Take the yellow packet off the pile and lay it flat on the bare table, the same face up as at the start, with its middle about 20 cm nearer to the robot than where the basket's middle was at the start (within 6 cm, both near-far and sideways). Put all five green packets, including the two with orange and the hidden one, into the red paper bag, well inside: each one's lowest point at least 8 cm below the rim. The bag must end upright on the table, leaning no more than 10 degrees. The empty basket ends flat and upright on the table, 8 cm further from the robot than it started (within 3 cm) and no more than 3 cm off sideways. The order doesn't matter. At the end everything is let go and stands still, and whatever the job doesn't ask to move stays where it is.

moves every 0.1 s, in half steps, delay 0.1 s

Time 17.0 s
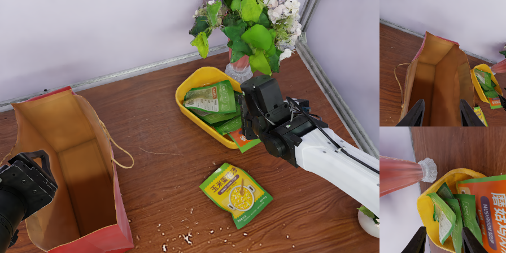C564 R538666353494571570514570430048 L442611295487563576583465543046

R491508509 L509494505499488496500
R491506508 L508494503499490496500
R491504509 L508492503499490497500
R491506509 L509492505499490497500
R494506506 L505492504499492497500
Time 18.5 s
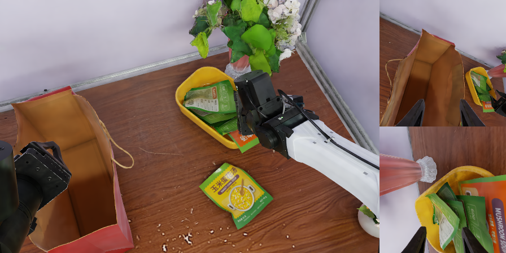C564 R537668355495573568515568429048 L446609297484564575579462549046

hold
hold
R493514508
R489528513
R489528513
R486522516
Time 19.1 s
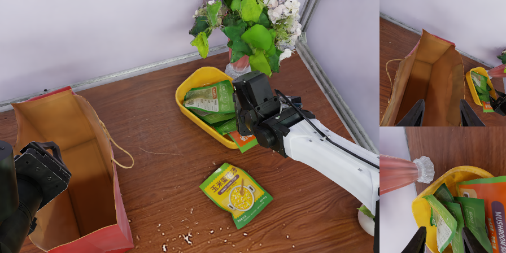C564 R536671356496574567516567427048 L446609297484564575579462549046

R484510518507500504500
R484502518507500504500
R485504514507500504500
R488506511
R489504507
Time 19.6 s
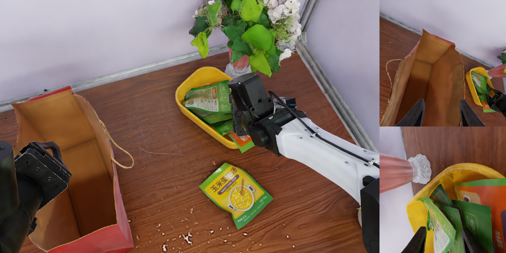C564 R535675358496574567516567427048 L446609297484564575579462549046

R489504507
R487502506
R485502506505500504500
R485502508504500506500
R483502507506498506500
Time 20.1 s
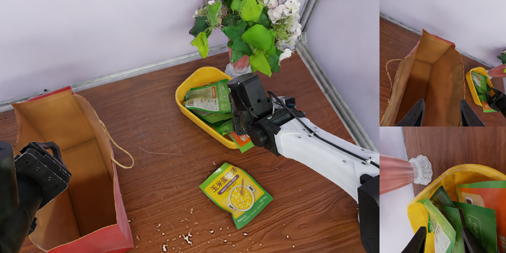C564 R535675359497573568516568428048 L446609297484564575579462549046

R482502509506498506500
R480502508506498508500
R480502508506498508500
R480502508506498508500
R479502508506498508500
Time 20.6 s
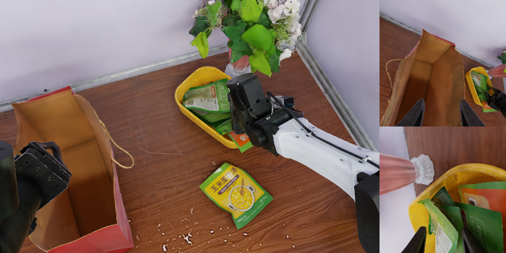C564 R534675360496572569515569429048 L446609297484564575579462549046

R479502508506498508500
R479500506506498508500
R482500504504498508500
R482500503504498508500
R485500501502498507500
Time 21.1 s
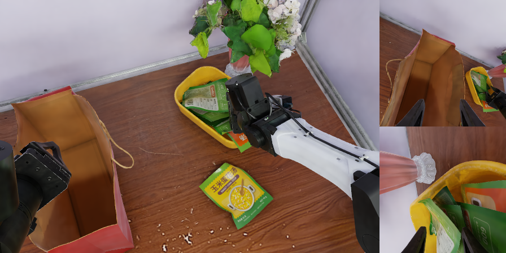C564 R533675361495571571515570431048 L446609297484564575579462549046

R487500500502498507500
R489500501
R492500499
R496502499
R498504499
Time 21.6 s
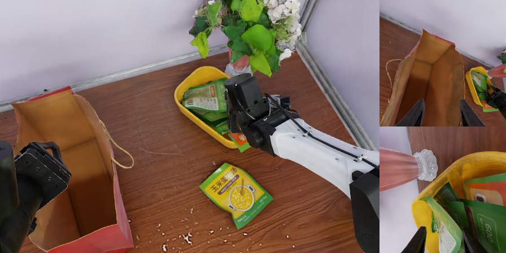C564 R532675361493570571513572431048 L446609297484564575579462549046

R501504498
R501506496
R503506497
R503504497
hold
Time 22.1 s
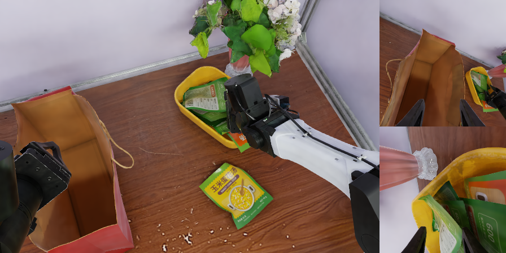C564 R531675361492569572513572432048 L446609297484564575579462549046

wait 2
R501500509505502504494
R500498519510502508494
R496498520513502511482
R489496520515500513485
R489494513513500511474
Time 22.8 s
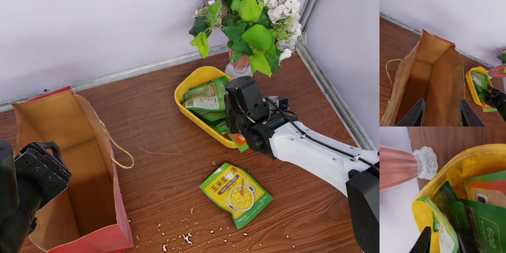C564 R531677362491567573511574433032 L446609297484564575579462549046

R491490509511502510482
R494484506511502510481
R495478503511502510488
R506456494520502509491
R517432487528502509493
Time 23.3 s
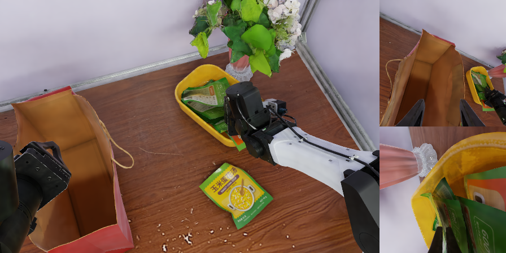C564 R530678362488564576508577437007 L446609297484564575579462549046

R523404474537500510494
R520378471542498512495
R513364479548498514495
R495358477545496517495
R480364470539494517496
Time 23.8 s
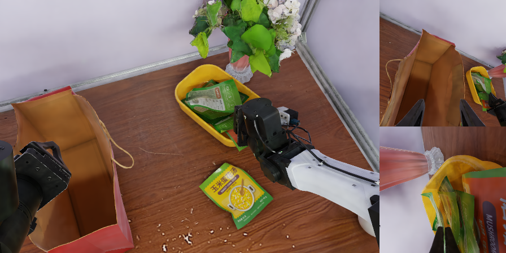C564 R534672354484555582506584445005 L446609297484564575579462549046

R471374461532492517496
R478398470527496513496
R479406468523496514496 L509498505507498498500
R477410463518496515496 L520498509512494496500
R470404450518494516496 L525498513516492495500
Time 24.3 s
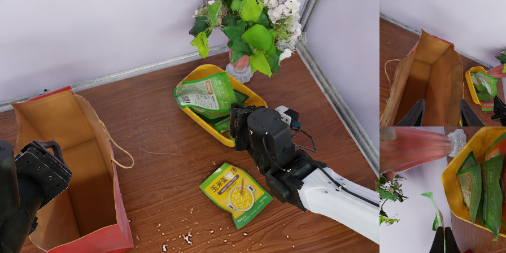C564 R528656346474541587503591458005 L447609298485563576578461548046

R477414461514496515496 L514500509514490496500
R477420463512496515496 L511494510518484496500
R473428461510496514496 L515486511525480494500
R461424453509492516496 L525488515528480492500
R470426465509494516496 L516486509525482494500
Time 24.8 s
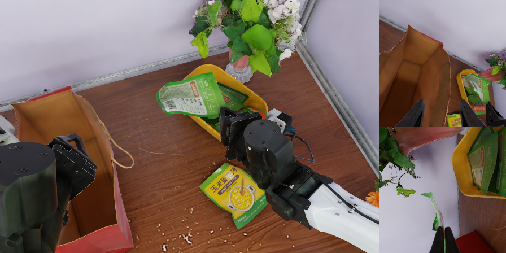C564 R520647339465534587499593463005 L454610301485558580576454547046

R465420472511496516496 L511480512528480492500
R457418477513496519496 L513478513530478493500
R439408473514492521496 L520480515532476492500
R453414482515496520496 L513482511525480494500
R452418492513496519496 L506488513523480493500
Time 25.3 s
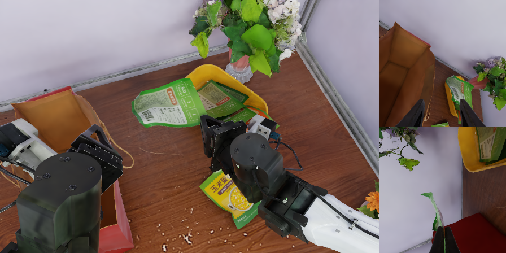C564 R509640330455530584497593465005 L462609304482546587570444544046

R444426498513496519496 L504494514521480494500
R427424497514494521496 L509504516518480496500
R440432497513496519496 L508510513511484497500
R441430499512496521496 L497512509506486500500
R442424504514496521496 L488514504501490503500
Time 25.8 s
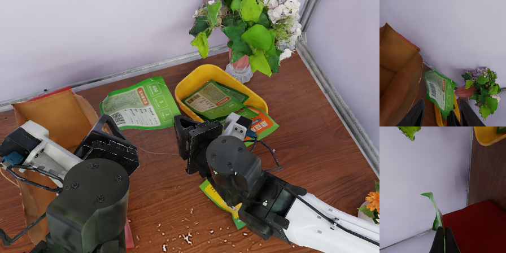C564 R495634327447525581494594467005 L467605306478534592563433540046

R435422506513494523496 L487516500499492504500
R440426503514494521496 L488520498497494503500
R461434504511498518496 L490520499496494505500
R468438502511498518496 L490516499497494503500
R472438503511498518496 L492506499
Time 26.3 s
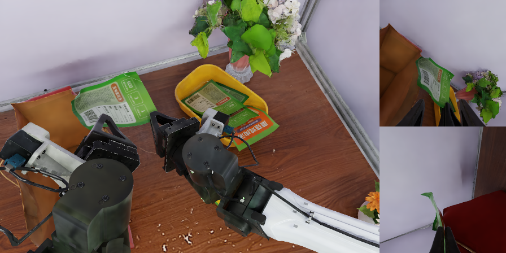C564 R484630327442520579490595469005 L466606307475533591562433541046

R470440503511498518496 L496506501
R474442502509498518496 L498506499
R476442503509498516496 L500506500
R478440501509498516496
R478440503509498516496
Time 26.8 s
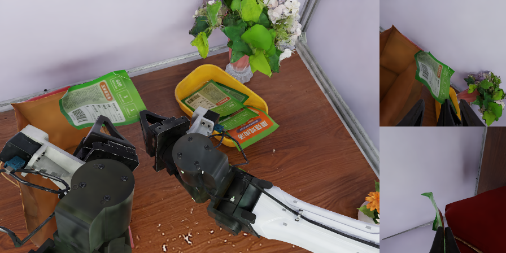C564 R480628327440517578488595470005 L465607306473533591562434542046

R478444501509498516496
R482446503509498516496
R487448502508498515496
R491448501508500513496
R493448502508500513496
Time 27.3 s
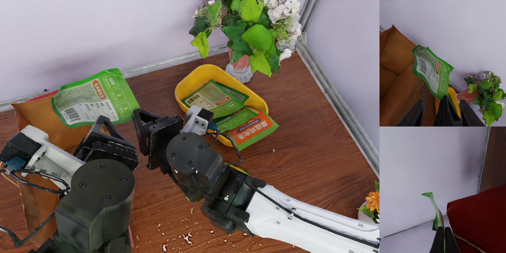C564 R477627327439516578487595471005 L465607306473533591562434542046

R494450500508500513496
R495452503508500513496
R495452503508500513496
R497456503507500511496
R499470502504500508496
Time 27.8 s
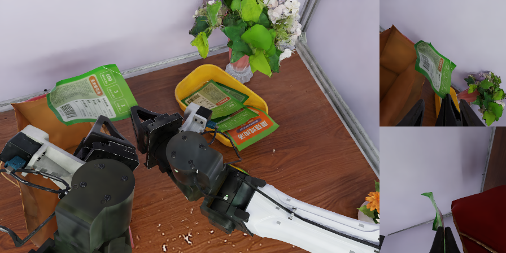C564 R476624327439512578484595473005 L465607306473533591562434542046

R500486500
hold
hold
hold
L492510512509504497500
L482522522518506491500
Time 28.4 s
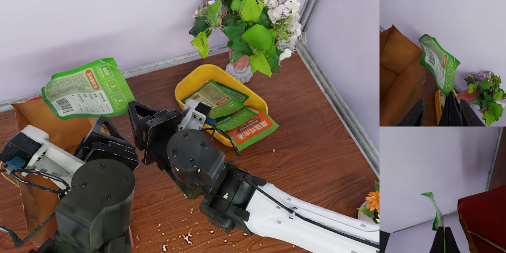C564 R476621327438509578482595474005 L465607307474533591562434542046

L477528545520508490500
L471502562528508486500
L485468552529508489500
L499474552521510492500
L504488552511510497500
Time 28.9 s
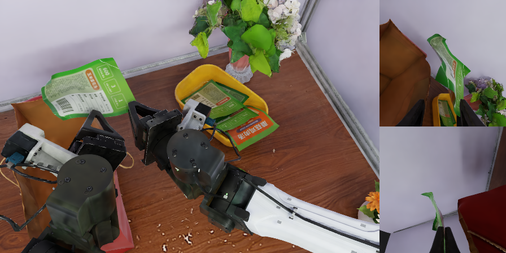C564 R476621327438509578481595474005 L459615315475527593558427537046

L503488541506508500460
L500480525506506500460
R502494501 L499472508506504500476
R503490503 L494480504504502501493
R503490503 L494482504503502503494
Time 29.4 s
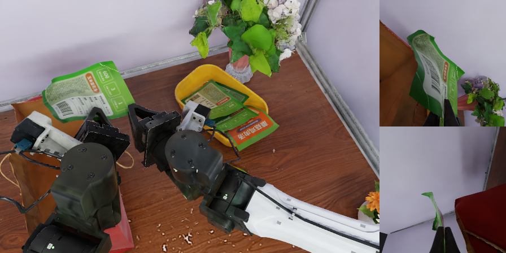C564 R476622326438511578484595473005 L461616320478525594558425533006

R503490503 L494482504503502503495
R503492503 L495482503503502503495
R502494501501500503522 L495484503
R501496498501500503522 L495488503
R501498498500498500516 L496490501
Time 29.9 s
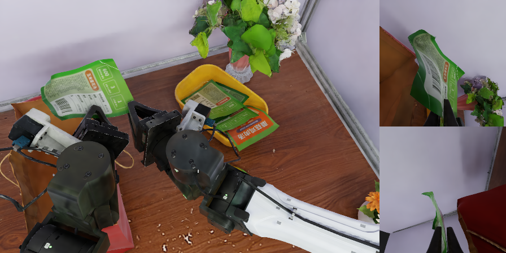C564 R476621327438509578481595474017 L460615320479525595559426533006

R501504498 L506490500
R503508499 L511492499
R501506498 L509494499
R519504475499500496505 L507498498
R537502451499500496505 L505498497
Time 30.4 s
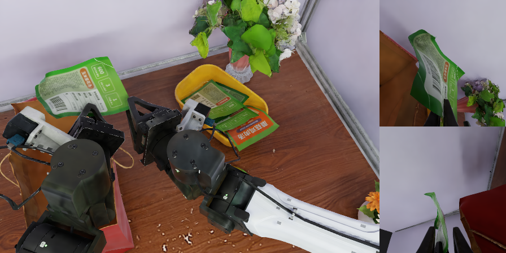C564 R476620326438508578480595474026 L459614321478524595559426533005

R540508456 L504498499
R549528468491502489516 L496496488495504503496
R559554488483506482516 L487492477489506507496
R565578494478508476509 L481490468486508510496
R564590511472508470500 L471480454482510515496
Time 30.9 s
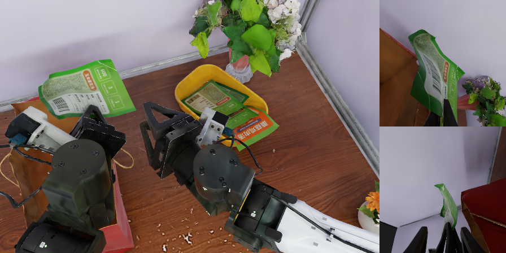C564 R484617319437509577480594473045 L459615320480527594561428533005

R563596532468508468500 L459472446479510518496
R559604539467506466500 L456474443477510520496
R557610538465504465500 L456484441473512523496
R555604531465502467500 L461496441471514524496
R554596528465502467500 L461506441468514525496
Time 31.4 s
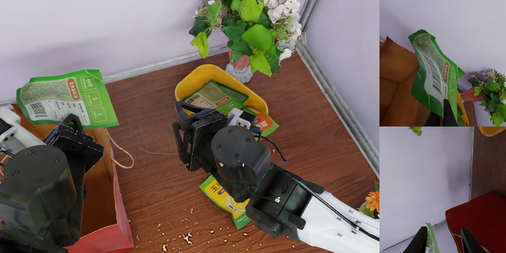C564 R496627325444527579490592462045 L454610313483533593568436536005

R553592530464502469500 L465512446466514525496
R553590532464502469500 L466514449466514527496
R550598533464502469500 L468518451468512525496
R551612532461502464500 L470528456468510525496
R553618530461500464500 L473534461468510525496
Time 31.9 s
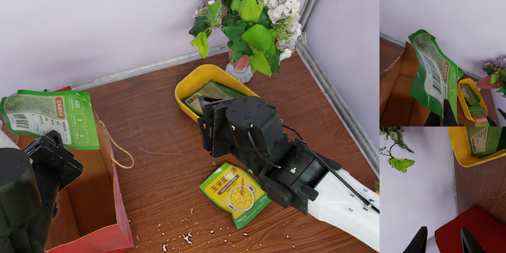C564 R509638334453548574500584446045 L447611305484548587580454540005

R553614530461500464500 L475534466468508525496
R547616528465500467500 L477546475468506527496
R537620527468498470500 L477564486465504530496
R526610517473498474500 L479570493465502528496
R515602513479498480500 L480586502463500530496
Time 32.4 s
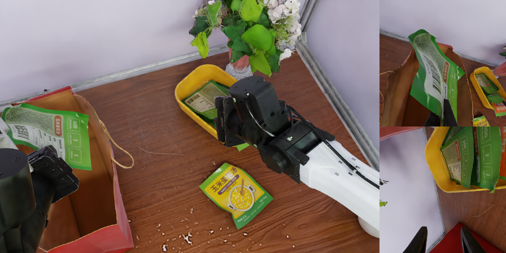C564 R518652342464566565510573432045 L445616302482558579587472540005

R503588509485496487500 L481590506463498530496
R499574510491498491500 L481580506470496528496
R499558508494498492500 L480582510468496525496
R503548503494498492500 L480586510467498523496
R506544500494500492500 L480584508467498523496
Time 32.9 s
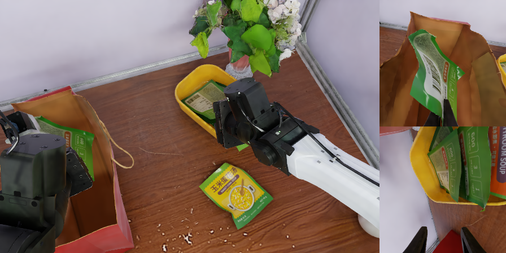C564 R518660344466571562513569429045 L444632305475570567590492542005

R507544498492500491500 L476588509466498518496
R507546498492500491500 L472588508465496516496
R509546497492500491500 L473560504475496513496
R509542497492500493500 L470566503472496508496
R508532496494500494500 L464570501471496505496
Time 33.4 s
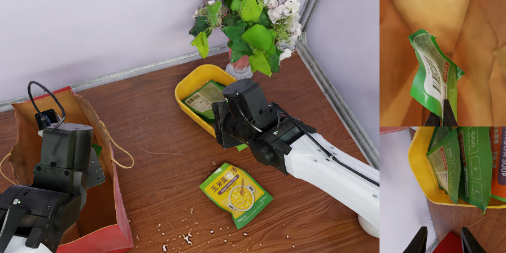C564 R518663344466572561515568428045 L443647309471578555591505541005

R505516497 L468558502474496502496
R503506499 L473566497472498501496
L479562493471500499496
L478558495473500497496
L479556493475498498496
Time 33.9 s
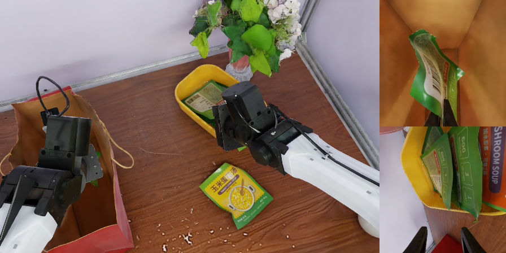C564 R519666344468573560516566427045 L440656312471584546591509541005

L482546485479498499496
L486538485481498500496
L486534485481498500496
L483534488481498500496
L481540487481498500496
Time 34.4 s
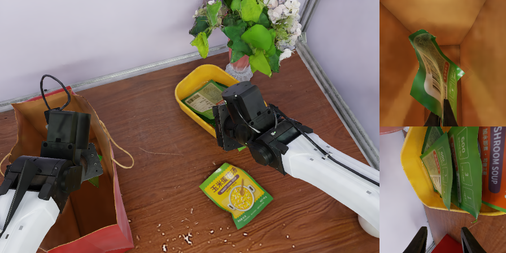C564 R519666344468573560516566427045 L439660313473587541591510540005

L480542483481498500496
L482540484481498500496
L484532484483498501496
L487526483485498501496
L487522481487498502496
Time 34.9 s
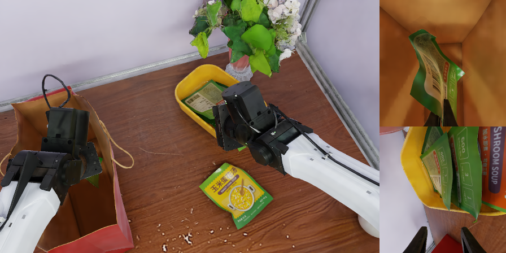C564 R519666344468573560516566427045 L438664314474589537591510539005

L487522481487498502496
L487520481487498502496
L487520481487498502496
L489518484489498503496
L492514487491498501496
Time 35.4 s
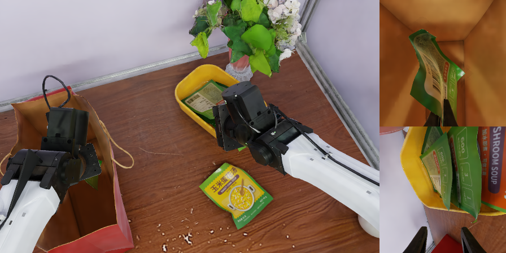C564 R519666344468574560516566427045 L437665314474590535591511539005

L496506492
L497502497
hold
hold
hold
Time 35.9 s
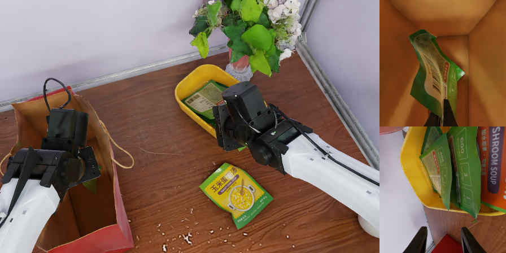C564 R519666344468574559516566427045 L436667312473591531591513539005

R503506511 L499498502502500501522
R503516522500498500500 L499500502502500501522
R504522533 L506474494511500504516
R497520539503494503500 L513448487519500506500
R485506537506492506500 L520420479528500509500
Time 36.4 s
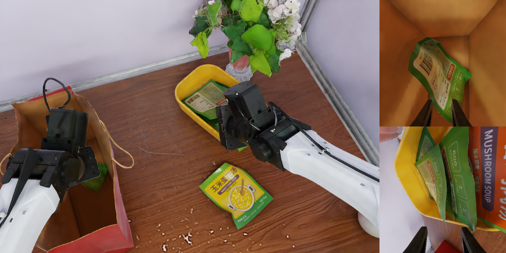C564 R522671346471576558517564425045 L436667312473591531591514540026

R477494532508492507500 L525392477537500510500
R472488527508494507500 L527382477541498509500
R471484524508494509500 L522386478540496505500
R474482521508494509500 L516396476537492502500
R475482519508494509500 L515404473536492499500
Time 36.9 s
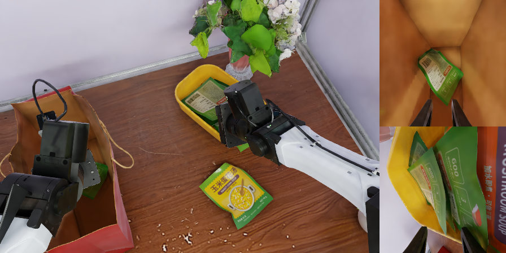C564 R522675349470577557518563425045 L440650308469582548591510541026

R477480520508496507500 L516404472534490492520
R477480518508496507500 L516400470534490488520
R479480518508496507500 L514404471533490484511
R480478516508496507500 L515402469530488478500
R479478518506496506500 L515398467530488472500
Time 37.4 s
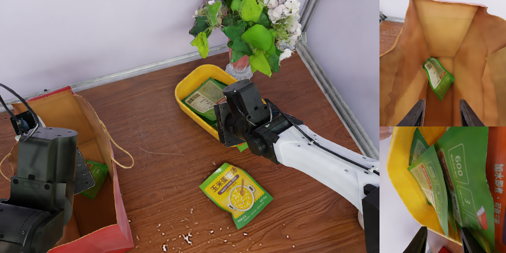C564 R521676350470576557518564425045 L442634304470574561589498546046

R479478518506496506500 L516410470525490475500
R479478518506496506500 L519414468524492472500
R480482515506496506500 L519422468522494472500
R480482515506496506500 L521428469520496471500
R480482515506496506500 L520442473516498476500
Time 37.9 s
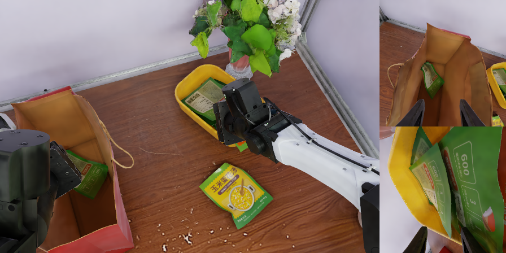C564 R520675351469576558518564425045 L443620300474568568584480551046

R480482516506496506500 L516448476516498478500
R479480518506496506500 L514454477513498481500
R479480520506496506500 L513456479513498481500
R479480518506496506500 L513454479512500483500
R480480516506496506500 L513458479513500485500
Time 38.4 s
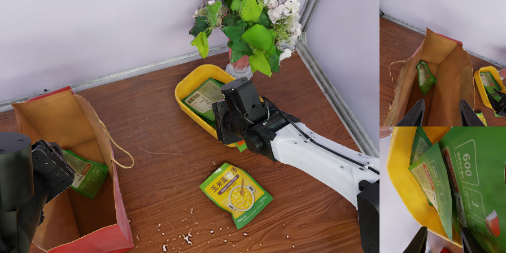C564 R520676351469576557518564425045 L444613299479567572580469552046

R482482515506496506500 L513462481511500487500
R480482516506496506500 L510470482509502491500
R479484520506496506500 L509474484509502492500
R478486522506496506500 L511478487508502494500
R477486524506496506500 L511478487508502494500
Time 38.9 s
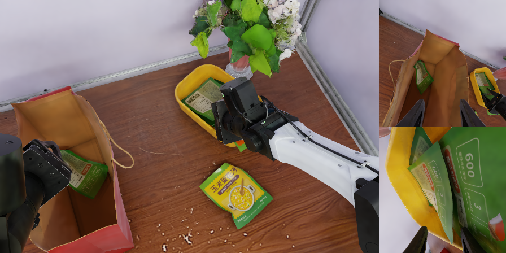C564 R520677352470576557518564425045 L445611298480566573578466552046

R479484520506496506500 L509480486506502494500
R479480518506496506500 L506482487506502496500
R482480515506496506500 L507490492
R482480515506496506500 L507500498
R483480513506498506500 L506506502
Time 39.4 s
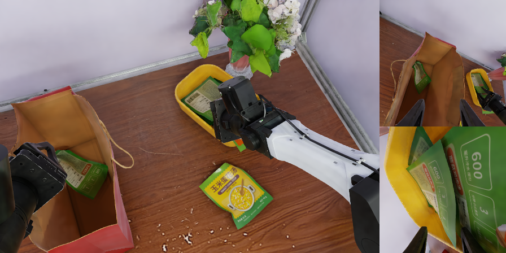C564 R519677353470576557518564425045 L445607296482563575577462551046

R483480513506496506500 L503508503
R485482512506498506500 L501508503
R487486508504498506500 L499506502
R492492506 L499506502
R495498503 L499506502
